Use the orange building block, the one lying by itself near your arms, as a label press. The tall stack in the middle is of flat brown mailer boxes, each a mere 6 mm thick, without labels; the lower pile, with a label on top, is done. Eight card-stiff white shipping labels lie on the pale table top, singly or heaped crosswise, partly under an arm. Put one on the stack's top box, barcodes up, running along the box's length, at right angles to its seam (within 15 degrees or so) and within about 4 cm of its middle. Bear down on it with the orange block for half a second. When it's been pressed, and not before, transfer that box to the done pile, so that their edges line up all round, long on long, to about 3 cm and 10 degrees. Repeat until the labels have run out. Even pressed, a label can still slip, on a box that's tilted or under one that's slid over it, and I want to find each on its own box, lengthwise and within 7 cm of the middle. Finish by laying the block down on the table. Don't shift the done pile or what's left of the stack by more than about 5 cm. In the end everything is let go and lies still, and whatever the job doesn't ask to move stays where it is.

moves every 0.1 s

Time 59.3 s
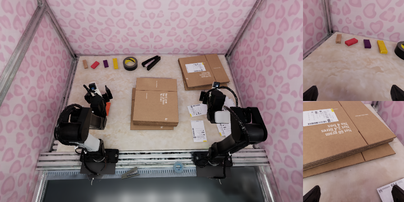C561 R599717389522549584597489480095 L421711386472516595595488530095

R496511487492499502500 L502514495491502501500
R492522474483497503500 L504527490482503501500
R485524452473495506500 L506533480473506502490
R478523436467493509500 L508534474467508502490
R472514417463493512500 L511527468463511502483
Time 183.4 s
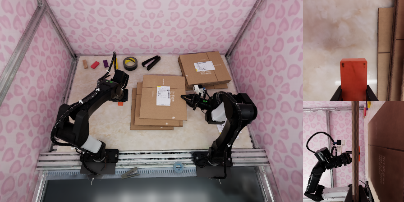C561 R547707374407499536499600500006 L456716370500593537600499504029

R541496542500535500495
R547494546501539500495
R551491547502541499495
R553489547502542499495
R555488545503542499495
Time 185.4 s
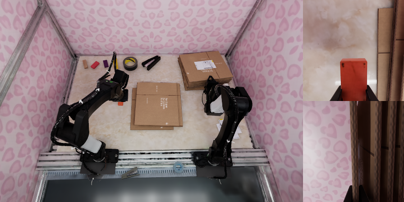C561 R599714414513506599501600494008 L456716370500593537600499504029

R498514501490501502521
R498508499486501502514
R498507498483501502510
R497513497481501502500
R497521494475500503500
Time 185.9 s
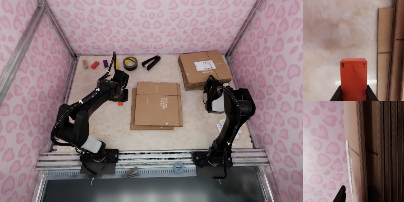C561 R599716413513517598499599483028 L456716370500593537600499504029

R496527490469500504500
R496520489467500505500
R496517488466500505500
R495514485468500505500
R495509482472500504500
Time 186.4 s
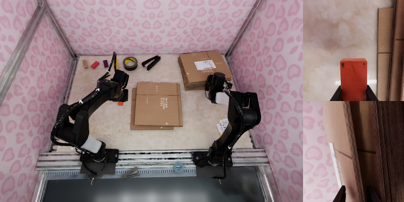C561 R599716413512546588494589454028 L456716370500593537600499504029

R493506474476499503500
R492503469480498501500
R492503459480493496500
R493503452478488491500
R499502436474476480512
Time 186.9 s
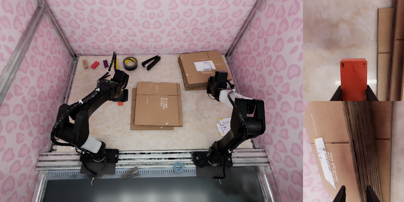C561 R597715401508564576500577436030 L456716370500593537600499504029

R507504421470467471512
R512505411468458465519
R517505408467452463513
R515508411468447466525
R512510414469443470519
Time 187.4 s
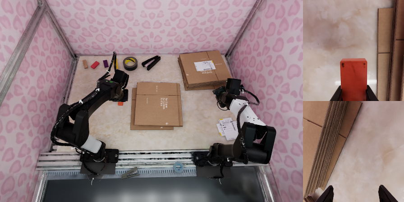C561 R606710374507581558557544431064 L456716370500593537600499504029

R509513417470439474528
R506514421471437477519
R503514426475434481517
R501513431478432485508
R502512437481436490500
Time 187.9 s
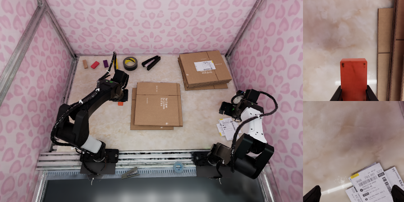C561 R615713350501594535597508477094 L456716370500593537600499504029

R502511443484441493500
R501508458488458497500
R500505471491474500500
R495502484495485502500
R493499491497491503500
